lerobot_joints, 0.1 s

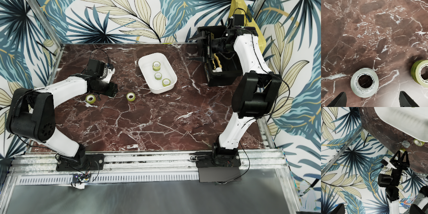R joints -6 102 97 -60 -65 72, 405 -189 281, 26 88 -39, -76 -6 -64, 74. L joints -16 89 51 -23 2 3, 351 197 70, 45 -17 -88, -34 -94 1, 63. Camera -174 -34 842, 47 -2 -88, -3 -100 1
{"right_j1.pos": -5.5, "right_j2.pos": 102.3, "right_j3.pos": 97.1, "right_j4.pos": -59.6, "right_j5.pos": -64.7, "right_j6.pos": 71.8, "right_grip.pos": 82, "left_j1.pos": -16.0, "left_j2.pos": 89.1, "left_j3.pos": 51.5, "left_j4.pos": -22.7, "left_j5.pos": 1.9, "left_j6.pos": 3.3, "left_grip.pos": 70}

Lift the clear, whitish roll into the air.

{"right_j1.pos": -4.8, "right_j2.pos": 105.2, "right_j3.pos": 98.6, "right_j4.pos": -63.0, "right_j5.pos": -67.5, "right_j6.pos": 74.1, "right_grip.pos": 82, "left_j1.pos": -15.0, "left_j2.pos": 88.4, "left_j3.pos": 48.6, "left_j4.pos": -17.4, "left_j5.pos": 0.1, "left_j6.pos": 0.8, "left_grip.pos": 71}
